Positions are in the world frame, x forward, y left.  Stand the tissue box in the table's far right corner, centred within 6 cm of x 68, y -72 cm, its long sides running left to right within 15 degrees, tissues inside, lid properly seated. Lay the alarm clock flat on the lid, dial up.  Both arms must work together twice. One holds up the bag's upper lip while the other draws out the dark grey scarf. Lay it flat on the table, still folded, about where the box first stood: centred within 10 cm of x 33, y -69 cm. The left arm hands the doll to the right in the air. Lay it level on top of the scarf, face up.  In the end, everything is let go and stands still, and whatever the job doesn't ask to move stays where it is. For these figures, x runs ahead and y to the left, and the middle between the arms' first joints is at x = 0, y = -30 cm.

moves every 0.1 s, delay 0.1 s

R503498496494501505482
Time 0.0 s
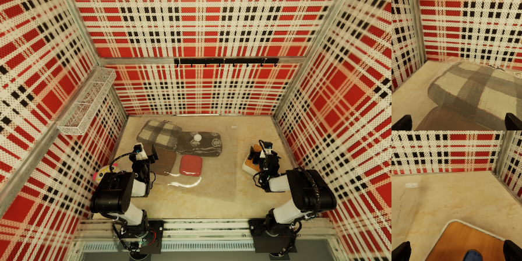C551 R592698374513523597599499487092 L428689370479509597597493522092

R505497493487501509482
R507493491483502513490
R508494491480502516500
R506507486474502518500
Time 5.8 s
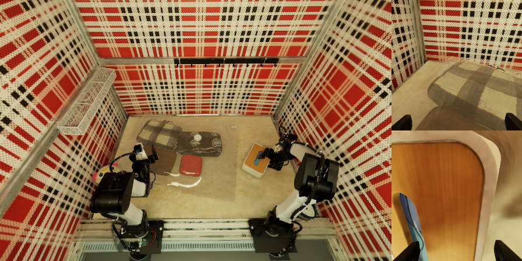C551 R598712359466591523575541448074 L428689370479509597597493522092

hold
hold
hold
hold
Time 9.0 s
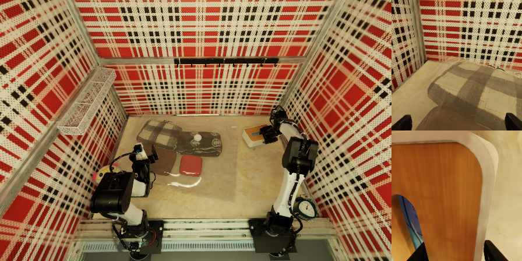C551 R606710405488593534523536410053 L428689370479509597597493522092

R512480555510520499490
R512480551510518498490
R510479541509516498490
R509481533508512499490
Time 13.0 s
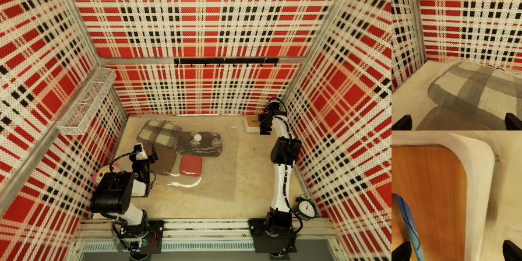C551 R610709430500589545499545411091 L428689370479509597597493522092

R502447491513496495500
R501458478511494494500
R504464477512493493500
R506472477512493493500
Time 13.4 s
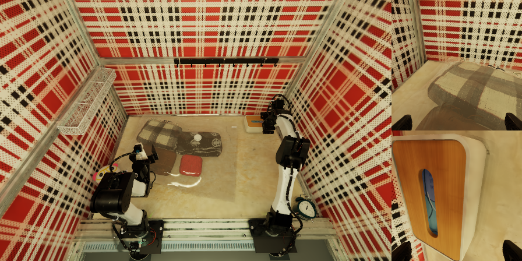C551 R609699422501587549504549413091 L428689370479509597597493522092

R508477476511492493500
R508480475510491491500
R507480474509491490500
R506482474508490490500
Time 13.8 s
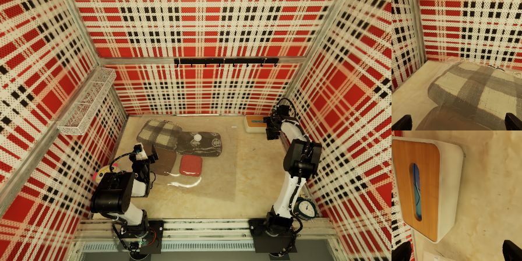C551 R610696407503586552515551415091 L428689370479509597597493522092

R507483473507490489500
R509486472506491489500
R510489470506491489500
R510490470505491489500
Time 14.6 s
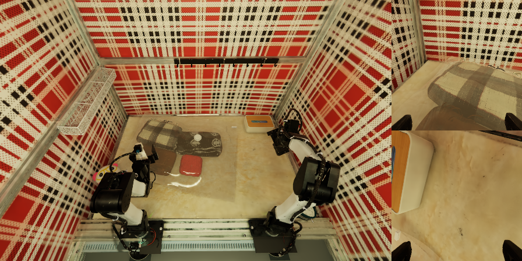C551 R612694380509584554538547420091 L428689370479509597597493522092

R509492469505490488500
R509494468504491489500
R509494468504491489500
R509494469503490489500
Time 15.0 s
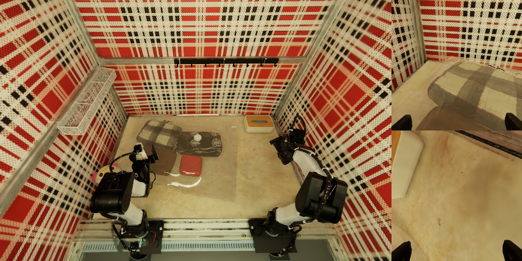C551 R615694367513582555549543424091 L428689370479509597597493522092

R508495469503490489500
R507497468503489489500
R506499466502489490500
R505500466501490491500
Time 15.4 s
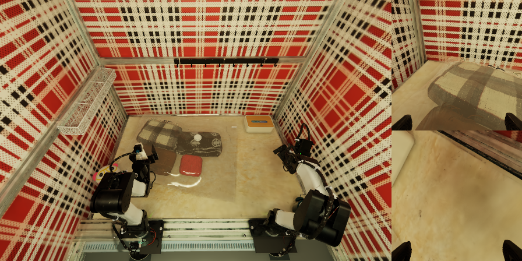C551 R618694353519580556559537428091 L428689370479509597597493522092

R504500466500490492500
R503502465499490493500
R502504464498490494500
R501505464497489494500
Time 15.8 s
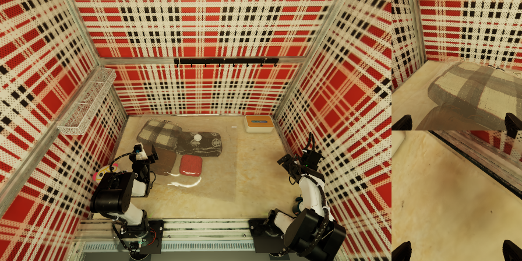C551 R621694340523579557566530431091 L428689370479509597597493522092

R500506464497489494500
R500506464497489494500
R499507463497488495500
R499507464497488495500
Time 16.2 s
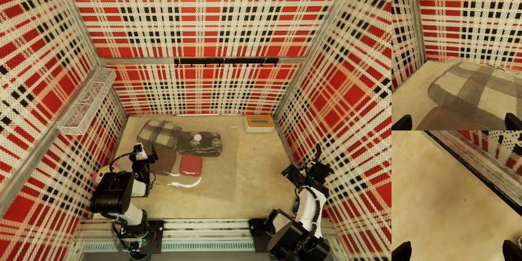C551 R624695327528579555571522433091 L428689370479509597597493522092

R498508465497487495500
R497508466498486495500
R496508467498485496500
R496507468499484495500
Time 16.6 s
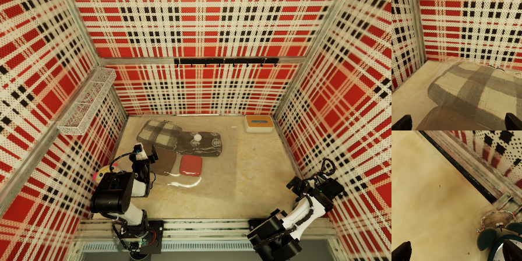C551 R627697312532579551574513434091 L428689370479509597597493522092

R495506470499483495500
R492505485501484497500
R492504489502484497500
R493503491503485497500
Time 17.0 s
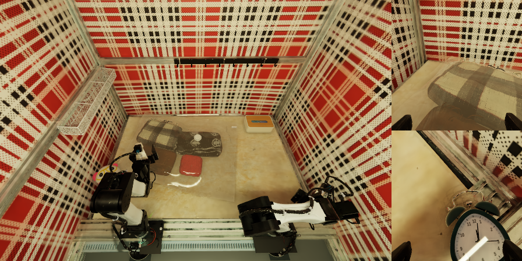C551 R628699301532580550579505440091 L428689370479509597597493522092

R497502486503489497500
R496500495504490498500
R497498499504489497500
R499497499505491497500
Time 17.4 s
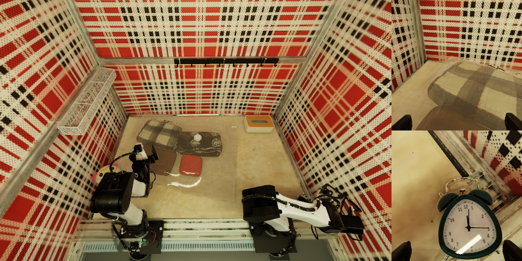C551 R628701295531581549583502444091 L428689370479509597597493522092

R501496497505493497500
R501495498505494498500
R502494500505494497500
R503493500505495497500
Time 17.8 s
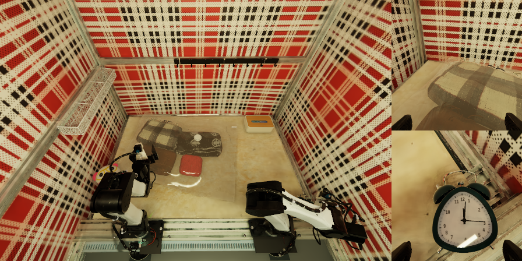C551 R628702292531581549584501446091 L428689370479509597597493522092

R504492499505496497500
R504491500505497497500
R504490502506497497500
R503490505506498498500
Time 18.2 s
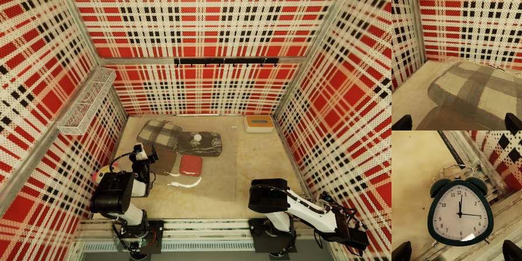C551 R628703289531581549586499449091 L428689370479509597597493522092

R503490507506498498500
R503491507506499499500
R503491507506499499500
R503490507507499499500
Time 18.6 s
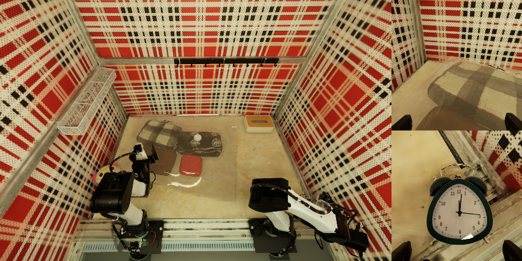C551 R628703289531581550586498450091 L428689370479509597597493522092

R503492506506500499500
R502495505504500500500
R500498503
hold
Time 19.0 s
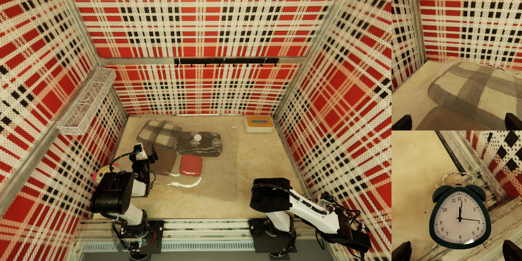C551 R629701290531578554587500450091 L428689370479509597597493522092

hold
hold
hold
R503504503501501500500
R506508506
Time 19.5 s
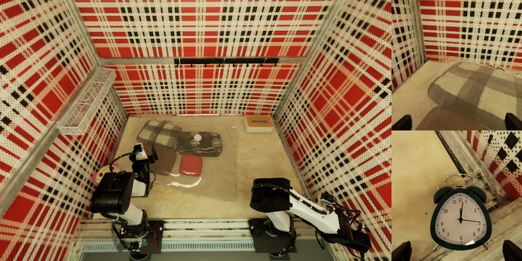C551 R629700291531578554587500450091 L428689370479509597597493522092

R509512509502501499500
R510516510
R508520508502502499500
R508521506
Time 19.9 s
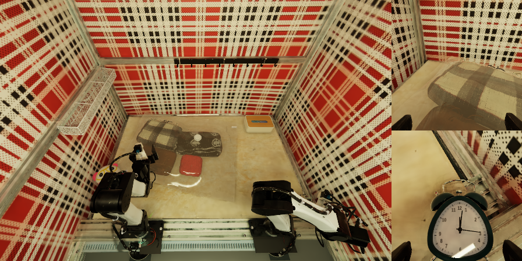C551 R631703293531577556587501451091 L428689370479509597597493522092

R506522503
R505520502
R504518501
R503513500
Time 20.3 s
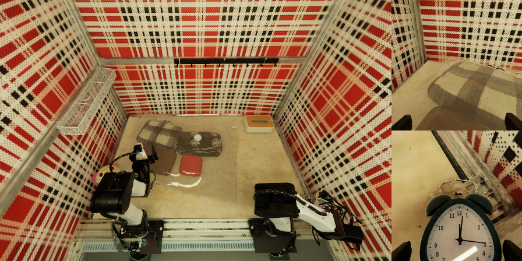C551 R632708295531576556586501450091 L428689370479509597597493522092

R502512501
R501513501
R499515501
R498515501
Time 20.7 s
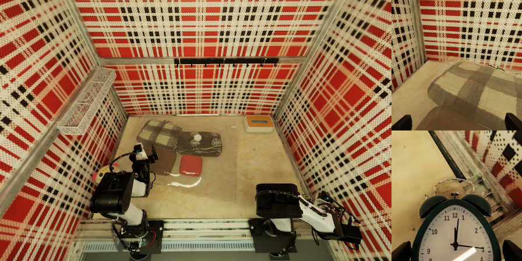C551 R633711295532576556586501449091 L428689370479509597597493522092

R499513501
R499510501
R499508501
R498507501
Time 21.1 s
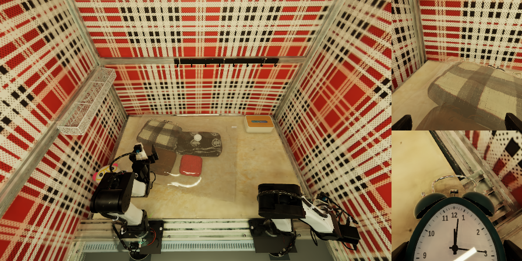C551 R633713295532576556586501449091 L428689370479509597597493522092

R497507502
R497507502
R496506502
R498504501
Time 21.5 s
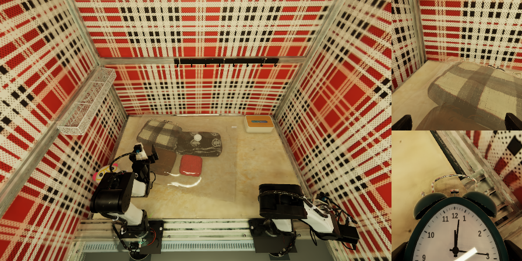C551 R633714295532576556586502449091 L428689370479509597597493522092

R499502500
hold
hold
hold
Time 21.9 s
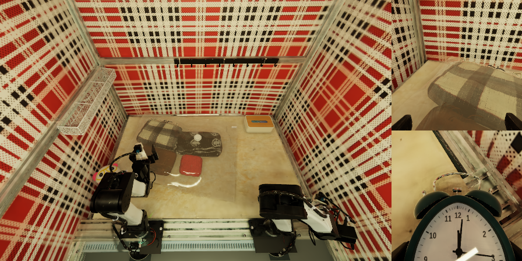C551 R632715295532576556586502449091 L428689370479509597597493522092

hold
hold
hold
R500500500500500500460
R500500499500500500460
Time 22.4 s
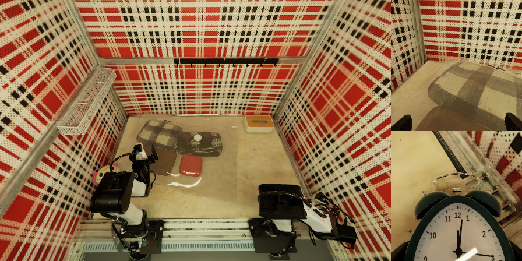C551 R633714295532576556586501449085 L428689370479509597597493522092

R500501500500500500460
R499501500500500501460
R499501500500500501460
R499501500
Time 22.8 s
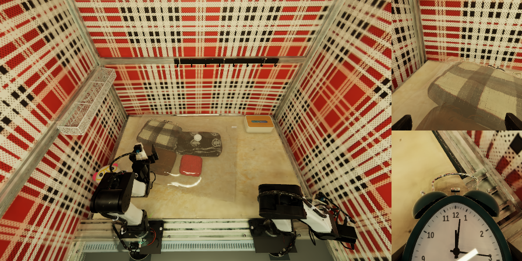C551 R633714295532576556586501449085 L428689370479509597597493522092

R500501500
R500500500
hold
R500485504500499500490 L510498499500500500460
R500471509 L519496499500500500460
R501469509500498500490 L520496499500500500460
R504461514 L519494498500498500477
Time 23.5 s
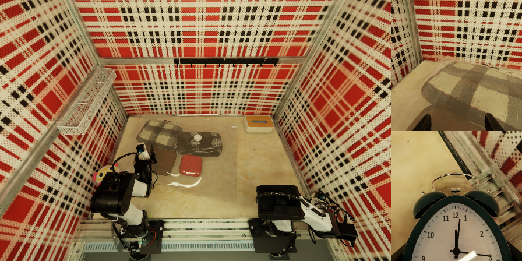C551 R631712297529577557587503451085 L433688370482509598598494519048

R503460518501499499490 L519494498500496500487
R502468516 L515494499500497500500
R503470519501500498490 L516492499501496500500
R501474524500500499490 L518490500501496499500
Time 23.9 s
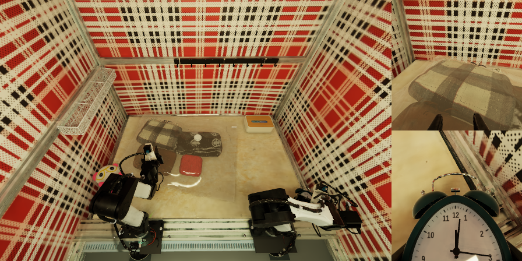C551 R630703303527577558589503455085 L440688369482510598598495518031

R500473534500498498490 L526488500501497499500
R504471537501500496490 L527488501501496499500
R507473537502502495490 L525490501501495499500
R511473538503503494490 L526493501500495499500
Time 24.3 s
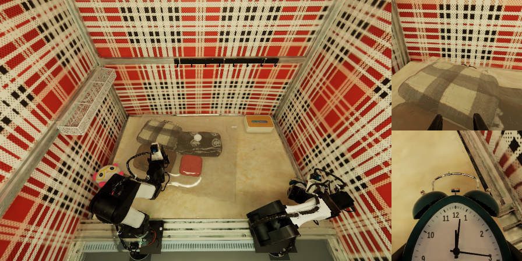C551 R625699314517579558593506464085 L452685369484508598599495516031

R514471540503503493490 L526497501500494500500
R516469543504503492490 L526500501499494500500
R516470546505503492490 L526503502496496502500
R516471547506503491490 L526501502494498502500
